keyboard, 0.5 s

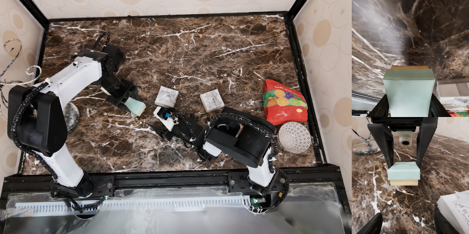R -85 764 237, -81 29 51, 53 -1 85, 70. L -176 748 285, 34 91 -22, 52 1 86, 50. Camera 811, -1 95 30, 100 1 0

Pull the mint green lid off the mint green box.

R> x1 L> d2 f4 x3
